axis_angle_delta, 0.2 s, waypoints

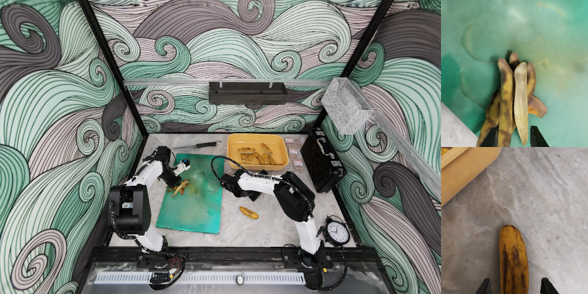R 302 -135 59, 42 -62 -66, -82 -57 2, 40. L 323 281 79, 19 -18 -97, -71 -71 -1, 26. Camera -134 62 892, 65 0 -76, 0 -100 0

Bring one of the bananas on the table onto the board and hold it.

right position: 0.0 0.0 0.0; rotation: 0.96 0.14 -0.23 0.1; gripper: 4.0
left position: -0.1 0.0 1.3; rotation: -0.10 0.96 -0.26 0.8; gripper: 2.5
